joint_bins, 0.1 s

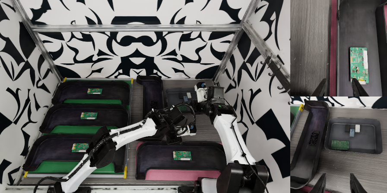R joints -5 78 66 -38 -14 -7, 375 -300 216, 65 17 -74, 15 -98 -9, 37. L joints -59 139 124 -45 16 25, 241 -229 93, -3 -54 -84, -100 0 3, 37. Camera -104 -43 911, 61 -1 -79, -1 -100 1

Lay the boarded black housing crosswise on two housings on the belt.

128 128 128 128 128 128 101 128 128 128 128 128 128 101
